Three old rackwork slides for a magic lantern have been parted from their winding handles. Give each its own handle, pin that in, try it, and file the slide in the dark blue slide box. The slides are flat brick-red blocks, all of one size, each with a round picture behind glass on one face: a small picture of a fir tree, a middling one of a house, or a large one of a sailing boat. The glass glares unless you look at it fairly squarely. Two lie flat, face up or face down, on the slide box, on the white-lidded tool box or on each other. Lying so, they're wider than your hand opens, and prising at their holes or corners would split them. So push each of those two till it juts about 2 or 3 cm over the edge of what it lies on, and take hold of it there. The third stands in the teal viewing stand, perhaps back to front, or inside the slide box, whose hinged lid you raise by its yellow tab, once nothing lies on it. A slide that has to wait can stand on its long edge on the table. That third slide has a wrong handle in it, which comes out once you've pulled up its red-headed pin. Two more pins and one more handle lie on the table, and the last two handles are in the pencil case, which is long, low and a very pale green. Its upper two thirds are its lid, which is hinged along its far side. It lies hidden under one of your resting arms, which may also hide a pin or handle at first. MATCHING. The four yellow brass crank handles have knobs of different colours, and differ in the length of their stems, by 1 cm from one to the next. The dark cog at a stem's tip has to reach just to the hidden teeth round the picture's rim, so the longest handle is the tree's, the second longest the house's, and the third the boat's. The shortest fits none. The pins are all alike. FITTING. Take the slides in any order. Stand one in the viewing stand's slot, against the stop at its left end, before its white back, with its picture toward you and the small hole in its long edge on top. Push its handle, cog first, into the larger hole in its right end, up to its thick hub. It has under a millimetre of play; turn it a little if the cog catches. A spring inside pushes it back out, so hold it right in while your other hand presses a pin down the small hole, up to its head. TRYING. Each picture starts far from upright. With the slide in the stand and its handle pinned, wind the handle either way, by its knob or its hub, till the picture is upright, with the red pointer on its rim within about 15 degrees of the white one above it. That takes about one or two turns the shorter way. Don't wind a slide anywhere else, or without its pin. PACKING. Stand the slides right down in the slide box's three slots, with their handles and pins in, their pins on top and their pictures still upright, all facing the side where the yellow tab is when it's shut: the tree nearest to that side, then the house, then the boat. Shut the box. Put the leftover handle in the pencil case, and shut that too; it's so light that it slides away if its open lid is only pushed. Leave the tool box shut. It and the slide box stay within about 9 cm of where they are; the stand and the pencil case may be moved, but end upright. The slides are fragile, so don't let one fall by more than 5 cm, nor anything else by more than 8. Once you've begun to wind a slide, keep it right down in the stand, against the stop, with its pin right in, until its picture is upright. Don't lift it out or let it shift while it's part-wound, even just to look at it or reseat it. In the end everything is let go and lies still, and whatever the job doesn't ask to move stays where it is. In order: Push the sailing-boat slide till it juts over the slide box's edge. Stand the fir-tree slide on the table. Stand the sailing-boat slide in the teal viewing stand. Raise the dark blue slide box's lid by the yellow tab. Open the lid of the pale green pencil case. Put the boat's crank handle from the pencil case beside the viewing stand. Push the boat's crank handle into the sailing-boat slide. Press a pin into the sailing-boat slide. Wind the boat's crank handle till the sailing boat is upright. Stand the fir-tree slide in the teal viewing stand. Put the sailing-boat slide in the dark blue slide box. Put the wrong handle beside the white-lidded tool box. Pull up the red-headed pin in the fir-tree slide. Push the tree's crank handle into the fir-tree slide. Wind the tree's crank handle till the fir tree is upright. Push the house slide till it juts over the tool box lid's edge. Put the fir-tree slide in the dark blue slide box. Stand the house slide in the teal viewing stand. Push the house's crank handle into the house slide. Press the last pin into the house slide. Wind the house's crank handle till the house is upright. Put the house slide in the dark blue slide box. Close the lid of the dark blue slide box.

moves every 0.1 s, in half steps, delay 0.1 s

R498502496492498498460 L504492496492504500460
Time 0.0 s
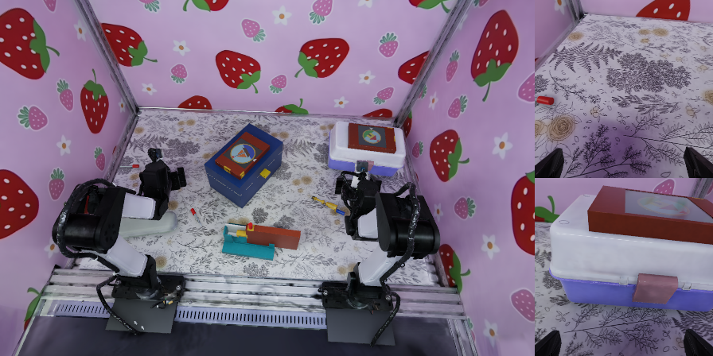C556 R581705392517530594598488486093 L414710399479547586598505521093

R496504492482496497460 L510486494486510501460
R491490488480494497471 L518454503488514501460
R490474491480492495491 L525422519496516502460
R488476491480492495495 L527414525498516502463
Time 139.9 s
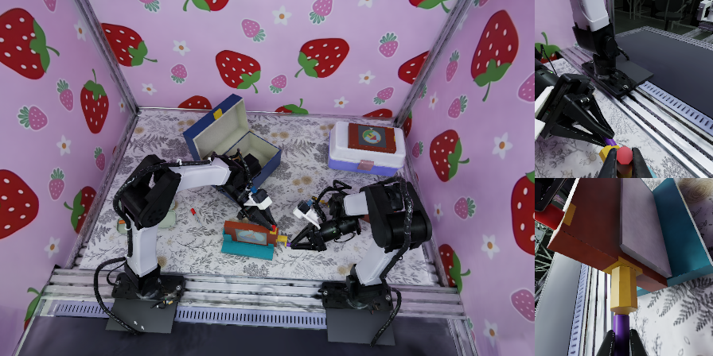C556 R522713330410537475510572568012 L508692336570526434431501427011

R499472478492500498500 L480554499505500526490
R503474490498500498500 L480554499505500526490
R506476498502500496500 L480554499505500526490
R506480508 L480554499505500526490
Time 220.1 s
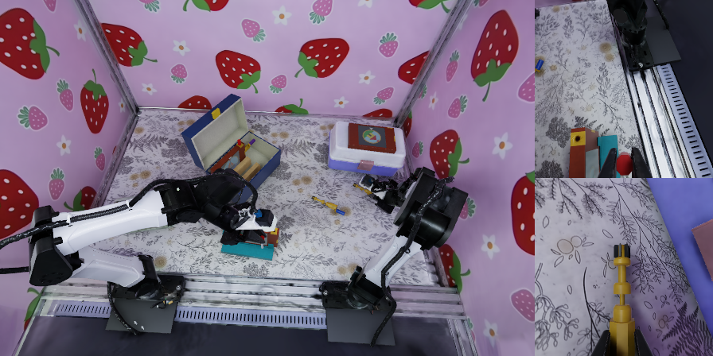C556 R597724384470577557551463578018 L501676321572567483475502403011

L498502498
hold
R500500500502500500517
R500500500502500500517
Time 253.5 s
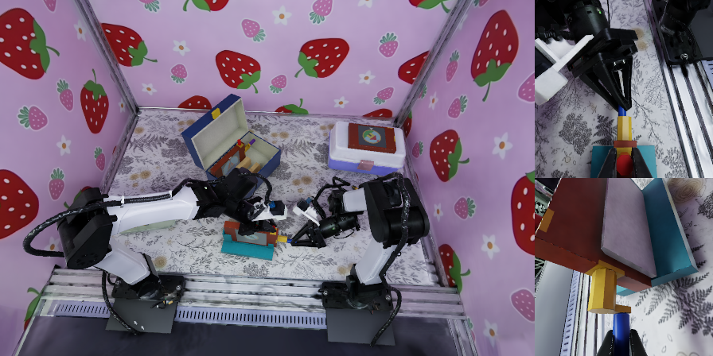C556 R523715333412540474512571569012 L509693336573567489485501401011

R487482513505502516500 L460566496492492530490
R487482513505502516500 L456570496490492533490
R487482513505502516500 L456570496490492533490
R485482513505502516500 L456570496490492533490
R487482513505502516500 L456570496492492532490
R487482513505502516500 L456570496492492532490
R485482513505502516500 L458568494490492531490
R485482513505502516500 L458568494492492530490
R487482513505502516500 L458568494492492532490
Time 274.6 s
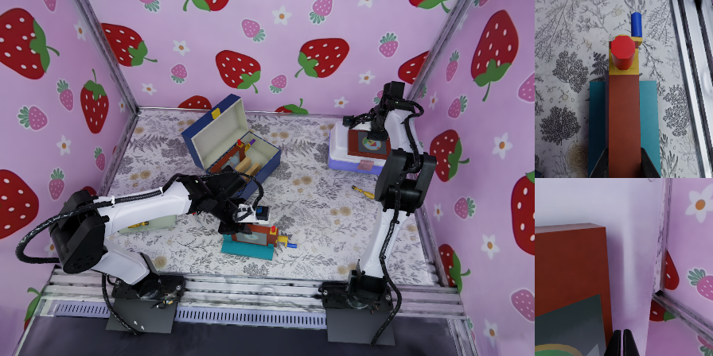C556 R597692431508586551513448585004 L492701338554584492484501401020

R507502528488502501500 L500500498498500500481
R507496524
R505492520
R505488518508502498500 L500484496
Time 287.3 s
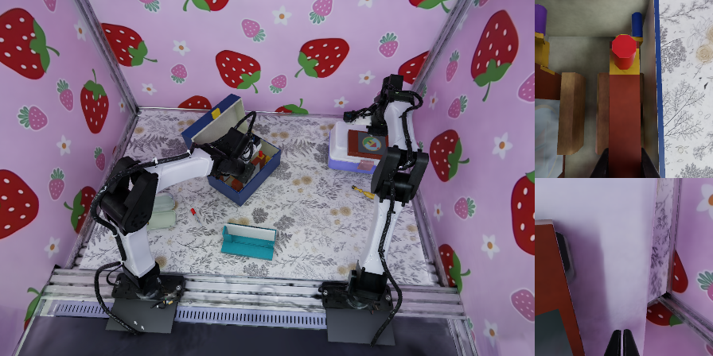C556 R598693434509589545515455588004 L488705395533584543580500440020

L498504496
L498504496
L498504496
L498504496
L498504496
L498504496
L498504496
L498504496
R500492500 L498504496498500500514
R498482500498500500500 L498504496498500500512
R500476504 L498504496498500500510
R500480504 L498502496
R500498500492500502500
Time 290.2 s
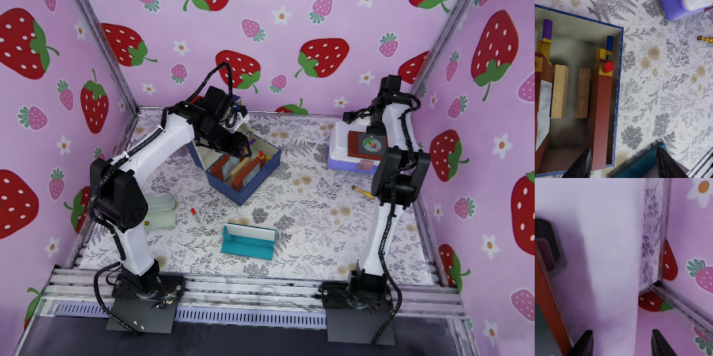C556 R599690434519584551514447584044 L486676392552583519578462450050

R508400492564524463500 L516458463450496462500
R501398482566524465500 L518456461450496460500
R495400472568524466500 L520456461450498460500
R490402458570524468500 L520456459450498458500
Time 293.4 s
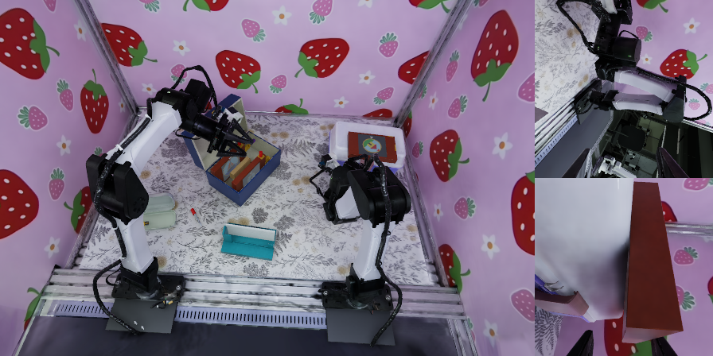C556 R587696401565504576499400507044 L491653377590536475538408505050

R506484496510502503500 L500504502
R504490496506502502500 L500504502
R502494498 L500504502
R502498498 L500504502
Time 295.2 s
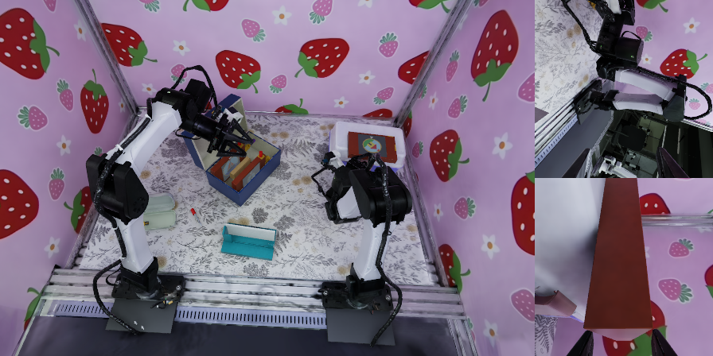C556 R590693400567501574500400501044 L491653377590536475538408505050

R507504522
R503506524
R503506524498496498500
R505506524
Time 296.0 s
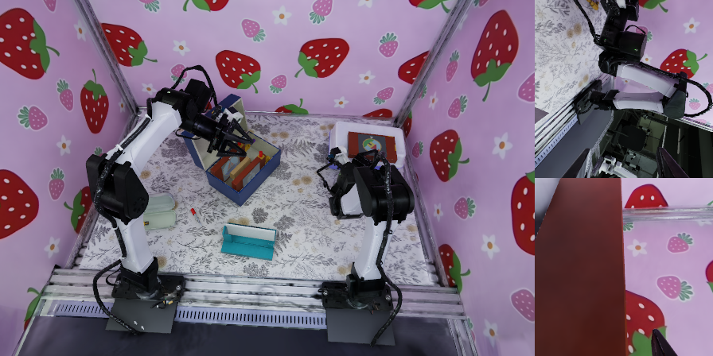C556 R594692403569499573501400498044 L491653377590536475538408505050

R493514512494496498500
R493514512494496498500
R493512510494496498500
R494508506
R496504504
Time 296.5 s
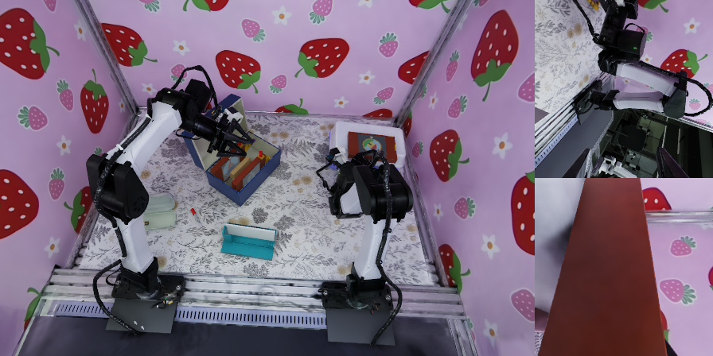C556 R594693404568500573500400500044 L491653377590536475539408505050

hold
hold
hold
hold
R500500500502500500460
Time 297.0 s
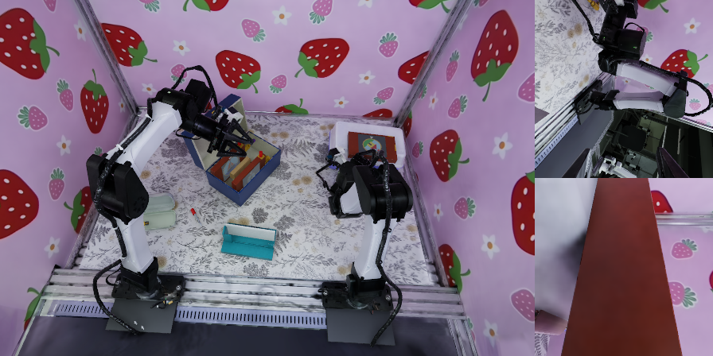C556 R593694404567501574500400501044 L491653377590536475539408505050

R500500500502502500460
R500498500502500500478
R502498498502502500481
R502498498500502500481
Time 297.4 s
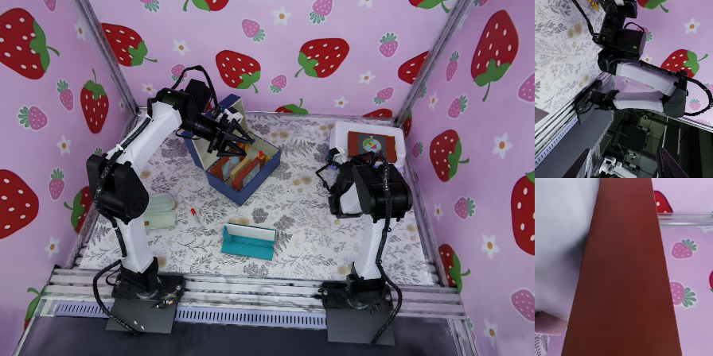C556 R593694405567500574500400501020 L491653377590536475539408505050

R500498498500500500481
R502488492
R501476486498502500490
R497454480
R497430472502502500490
R484400461510498505490
R469382451518494509490
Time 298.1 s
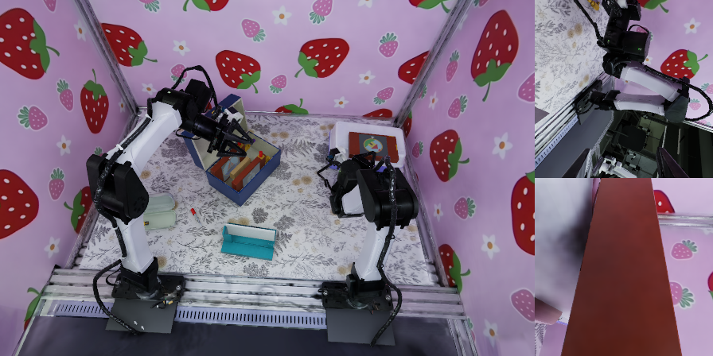C556 R593690403567503574499400505020 L491653377590536475539408505050

R449394447521488515490
R439420447521484517490
R433448449517482517490
R456474464511488513490
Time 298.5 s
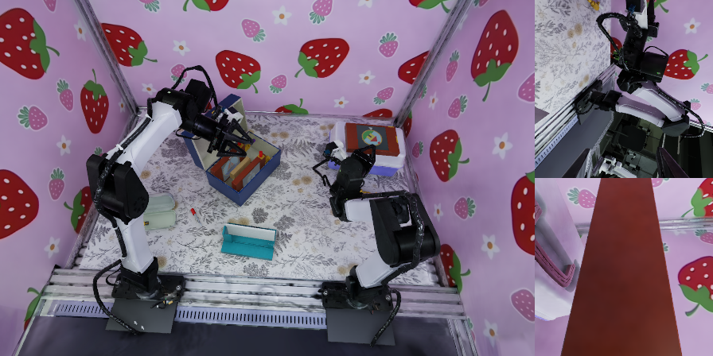C556 R585675396561500579503400497020 L491653377590536475539408505050

R454472464513486515490
R448468461517484517490
R429462452519478521490
R450462462519484519490
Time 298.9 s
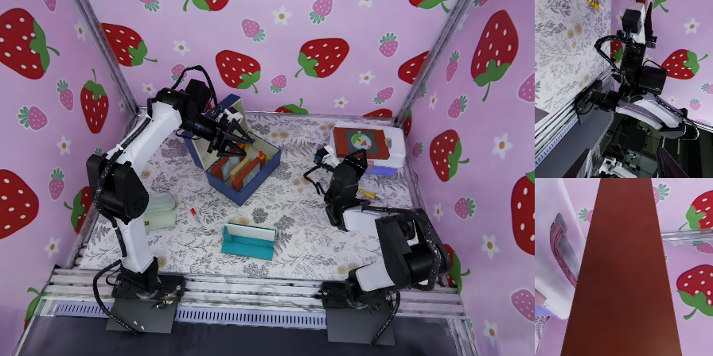C556 R575674391553502585507400498020 L491653377590536475539408505050

R452466464517484519490
R448474463515482519490
R434476455515476519490
R424470454517472521490
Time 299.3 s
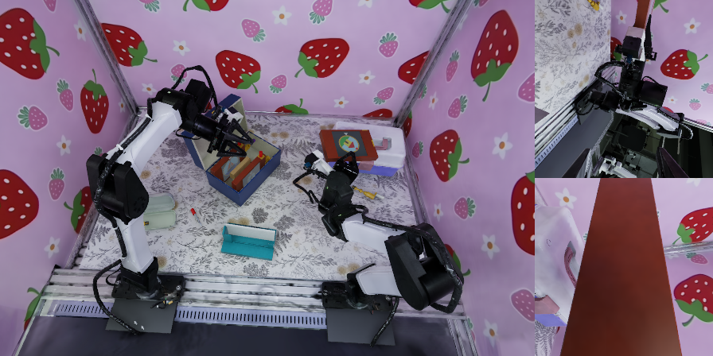C556 R565671386543502590513401496020 L491653377590536475539408505050

R426470454515472523490
R430472456515474523490
R432476455513474523490
R432478457511474523490
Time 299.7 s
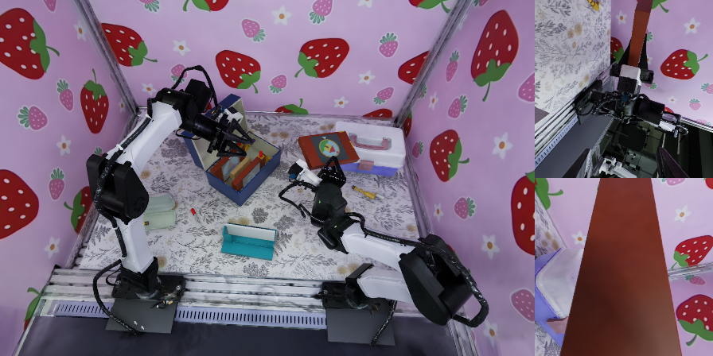C556 R550669380526501597520402495020 L491653377590536475539408505050

R434478457509474524490
R434474457509474524490
R432474455507474524490
R430472456507474524490
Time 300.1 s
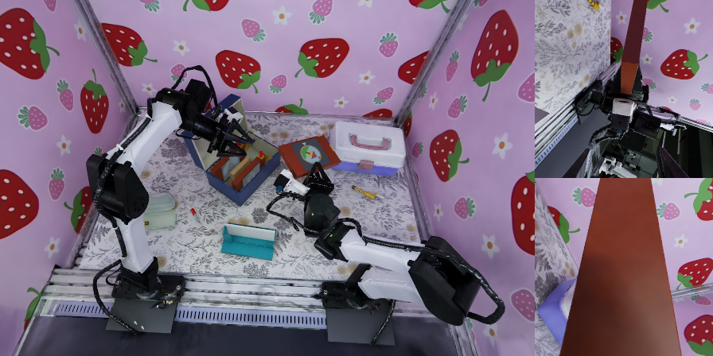C556 R537669374509501600525403498020 L491653377590536475539408505050

R432470457507474522490
R438464461507478524490
R448462469507482524490
R457458474505486524490
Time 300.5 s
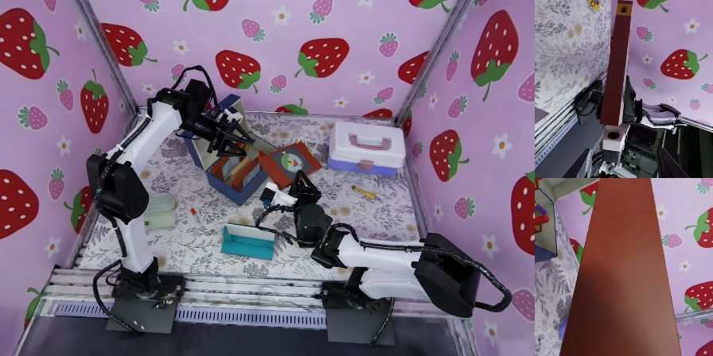C556 R525669367493501600527404503020 L491653377590536475539408505050

R465458482505490522490
R471460483505492520490
R475464487505494520490
R479466489505494518490
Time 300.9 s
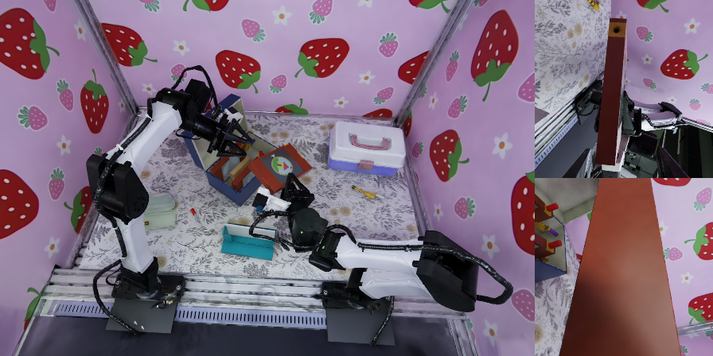C556 R518667364486501599529404505020 L491653377590536475539408505050

R484464491505496520490
R486460491505496520490
R483460489505496520490
R483460489505496520490
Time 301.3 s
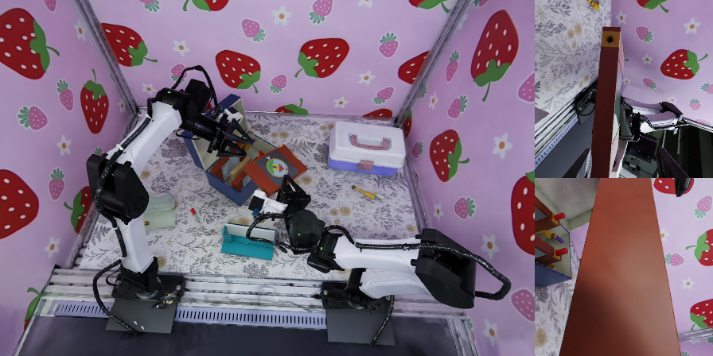C556 R516667363483501599529404506020 L491653377590536475539408505050

R490464493505496520490
R496466496503498520490
R500464498503500520490
R500464498505500520490
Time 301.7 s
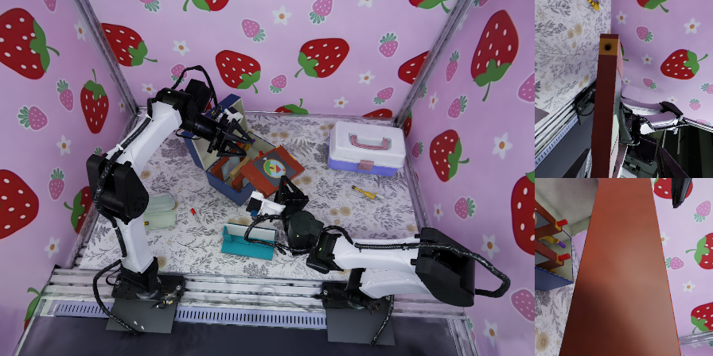C556 R514667362481501598529405507020 L491653377590536475539408505050

R500464498505500520490
R500464498505500520490
R500464498505500518490
R502470498505500516490
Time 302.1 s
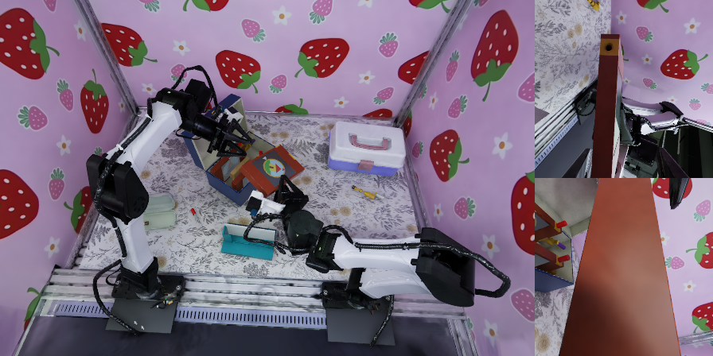C556 R514666362481501598531405507020 L491653377590536475539408505050

R504478498505500512490
R504488498502500506490
R502496498
hold
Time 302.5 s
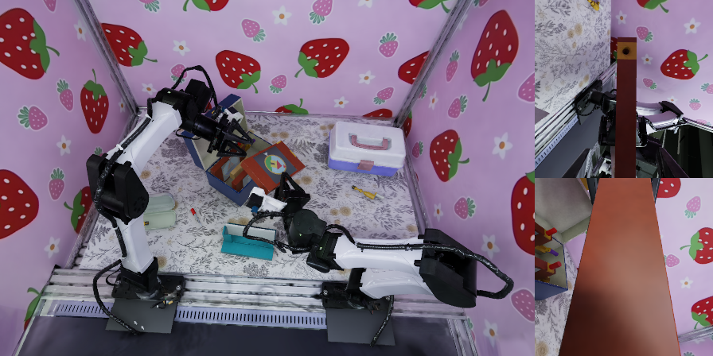C556 R514662362482498598537407505020 L491653377590536475539408505050

hold
hold
hold
hold
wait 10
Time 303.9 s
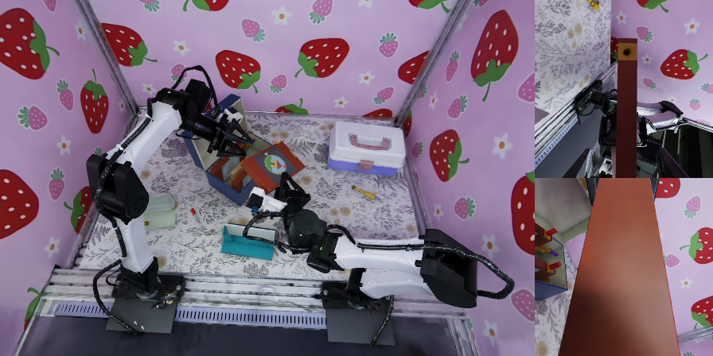C556 R514662362482498598537407505020 L491653377590536475539408505050

hold
hold
L512504499500498502500
L524508501500494502500
L536512494502494502500
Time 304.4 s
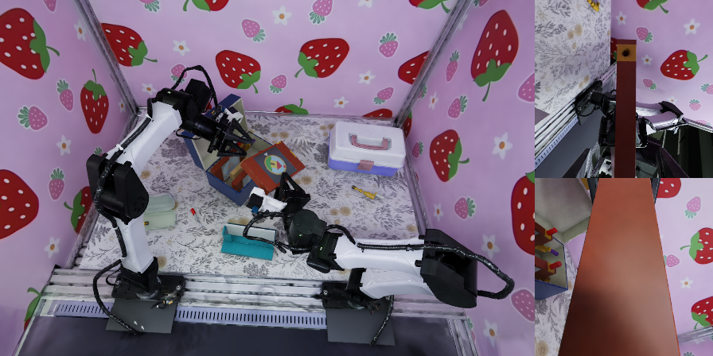C556 R514662362482498598537407505020 L491654378590536476539408506050

L541506488504496502500
L543490484510498497500
L535482488512496497500
L530484490512496497500
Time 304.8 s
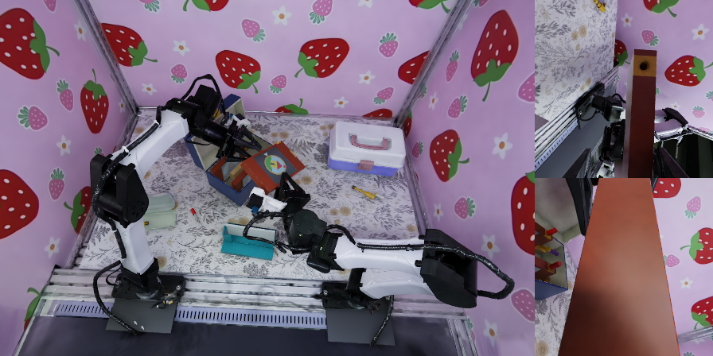C556 R514662362482498598537407505020 L497659377589538476541409508050

L524484491510496497500
L521484489510498497500
L519484485510500495500
L519482483510500495500
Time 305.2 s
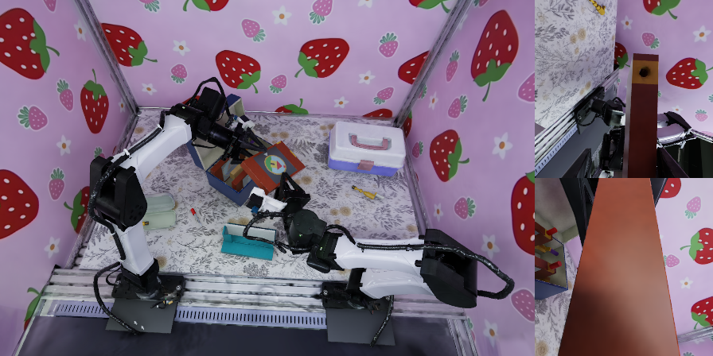C556 R514662362482498598537407505020 L500660376589539478541409507050

L517482483510502495500
L511480485510500495500
L507478490510500495500
L503480490508500498500
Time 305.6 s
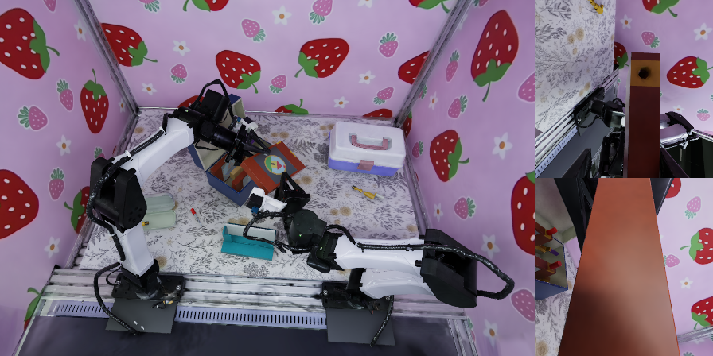C556 R514662362482498598537407505020 L502661375590538478541409506050

L503478490508500498500
L503478490508500498500
L503476490506500498500
L503480490506502498500
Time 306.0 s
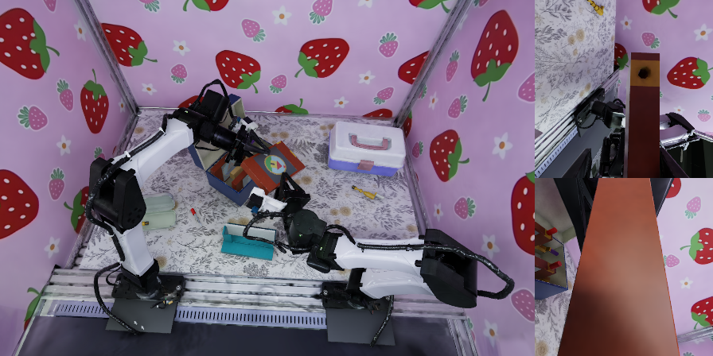C556 R514662362482498598537407505020 L502660375590539478541409505050

L502486494
L502494500
hold
hold
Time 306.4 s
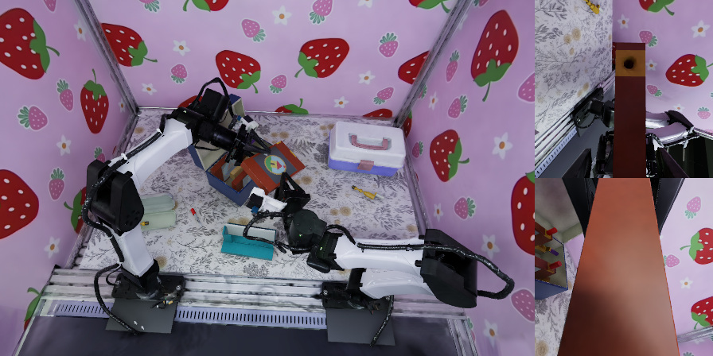C556 R514662362482498598537407505020 L502658374590538478540408503050

hold
hold
hold
hold
L500506500
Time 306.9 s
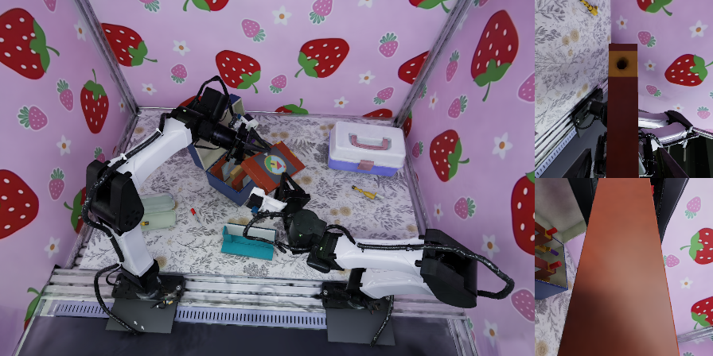C556 R514662362482498598537407505020 L502657374590538479539408502050

L500506500
L500504500
L500504500
L500504500
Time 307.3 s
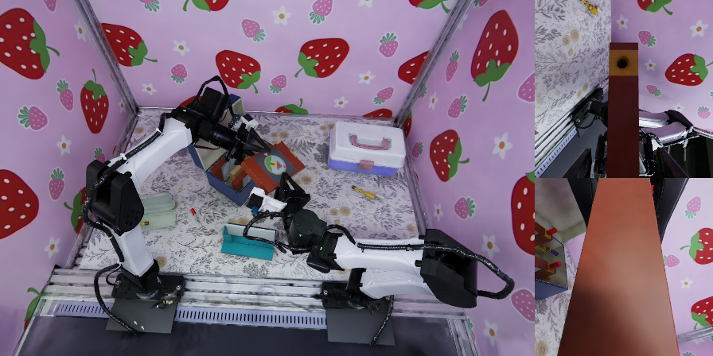C556 R514662362482498598537407505020 L502658374590538479540408502050

L500504502
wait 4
L500504502498498500460
L500502500500500500460
L500502500500500500470
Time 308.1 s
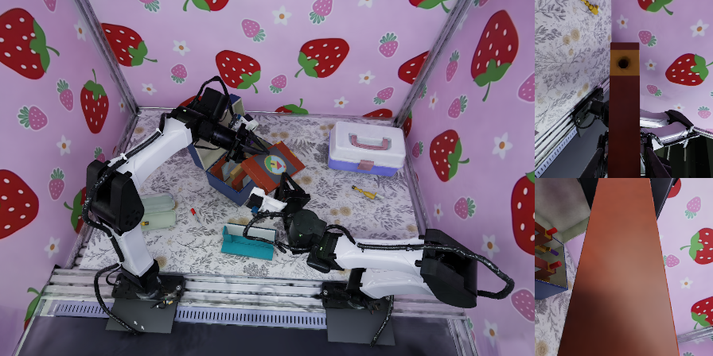C556 R514662362482498598537407505020 L502658374590538479540408502025

L500502500500500500481
L500502500500500500481
L500502500500500500481
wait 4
R500500500500500500529
R500500500500500500529
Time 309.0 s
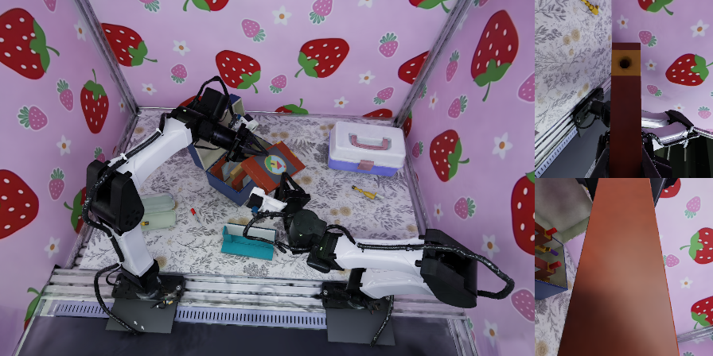C556 R514662362482498598537407505022 L502658374590539479540408502020

R498502500500500500524
R498506502 L500494498
R498508502 L500490496
R496510502 L502490496
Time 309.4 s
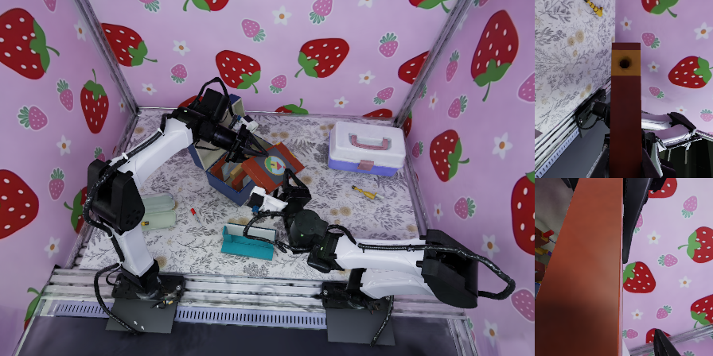C556 R514661361482497598539408504048 L502659374589540479541409503020

R498508502 L502490496
R505510486498504496500 L500490496
R513510473498506496500 L500490496
R520510467498510496500 L500490496
R525510471498510496500 L500490498
R523510477498508496500 L502490496
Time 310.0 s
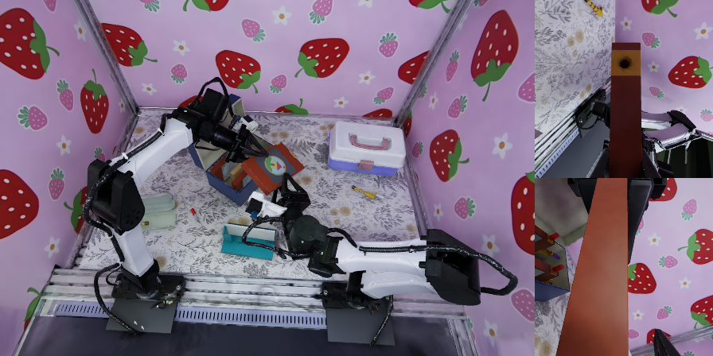C556 R514661357481497598539408504048 L502659374589540479541409503020

R519512479498506494500 L502492496
R515514481500504494500 L500492498
R513514481500502494500 L500492498
R511514483500502494500 L500492498
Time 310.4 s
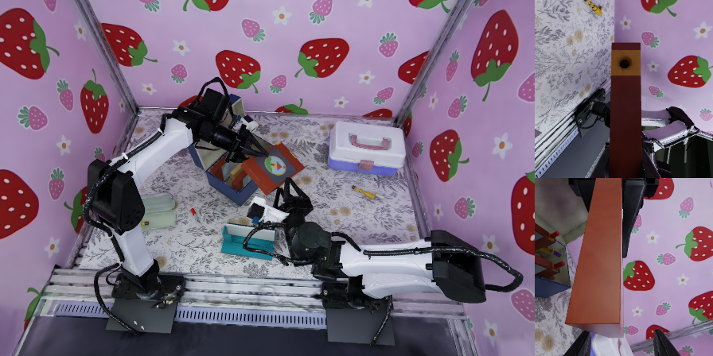C556 R514661354481497598539408504048 L502659374589539479541409503020

R511508483 L500494498
R511506489 L500494500
R512508495 L500494500
R512508499 L500494500
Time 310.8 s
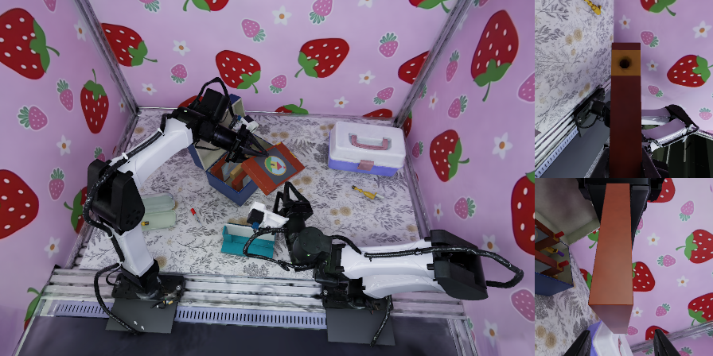C556 R514662351480497598538408504048 L502659374590539479541409503020

R512508499 L500494500
R510508499 L500496500
R510508499 L500496500
R508506500 L500496500
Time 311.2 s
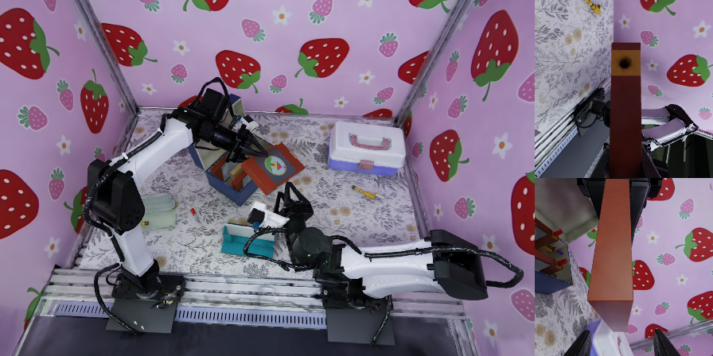C556 R515662351481497598538408504048 L502659374590539478540409503020

R506504500 L500496500
L500496500
L500496500
L500496500
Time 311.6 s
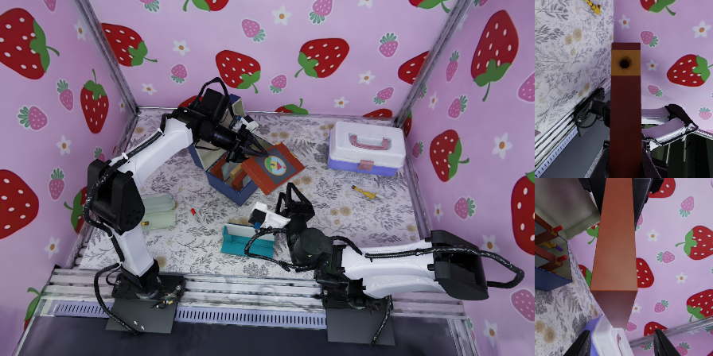C556 R516662351483497598537407504048 L502659374590539478540409503020

hold
L500496500
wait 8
R506514504492490506491
R512528507487482513491
R539530520485486513494
R554532529482492509500
